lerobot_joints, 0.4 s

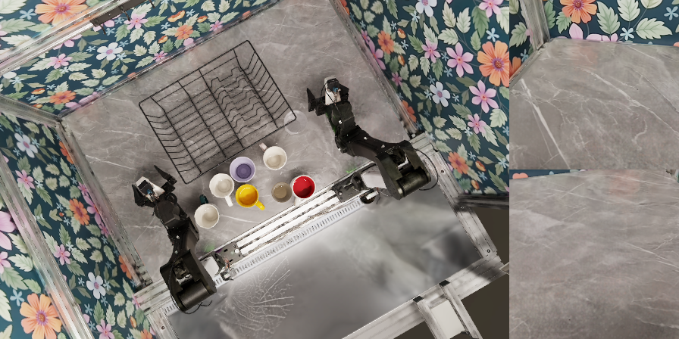R joints 1 84 17 44 11 6, 364 -333 86, 90 -17 -39, -20 -98 -2, 96. L joints 4 88 17 58 -11 -1, 378 356 114, 94 23 -23, 23 -97 -5, 96. Camera 170 44 1216, 5 -2 -100, -48 -87 0
{"right_j1.pos": 1.0, "right_j2.pos": 83.6, "right_j3.pos": 17.1, "right_j4.pos": 44.1, "right_j5.pos": 10.8, "right_j6.pos": 6.1, "right_grip.pos": 100, "left_j1.pos": 3.7, "left_j2.pos": 88.3, "left_j3.pos": 17.0, "left_j4.pos": 58.1, "left_j5.pos": -10.8, "left_j6.pos": -0.5, "left_grip.pos": 100}

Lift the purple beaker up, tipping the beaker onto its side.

{"right_j1.pos": 1.0, "right_j2.pos": 83.6, "right_j3.pos": 17.1, "right_j4.pos": 44.1, "right_j5.pos": 10.8, "right_j6.pos": 6.1, "right_grip.pos": 100, "left_j1.pos": -0.1, "left_j2.pos": 66.6, "left_j3.pos": 29.3, "left_j4.pos": 16.5, "left_j5.pos": -7.5, "left_j6.pos": -7.1, "left_grip.pos": 100}
